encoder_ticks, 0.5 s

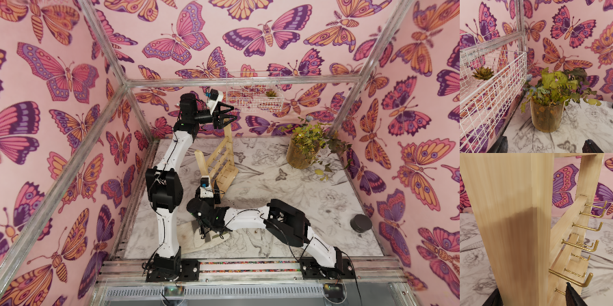R joints 73 133 93 15 69 20, 316 167 155, 99 1 -16, 2 -100 5, 51. L joints -11 124 122 -1 69 3, 513 56 395, 19 -98 -2, -98 -19 0, 61. Camera -123 63 904, 64 1 -77, -1 -100 -2
2878,3562,3109,2218,2837,2279,51,1919,3457,3433,2034,2831,2084,61

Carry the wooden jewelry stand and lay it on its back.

2904,3529,3063,2213,2843,2300,52,1929,3421,3452,1933,2810,2083,62
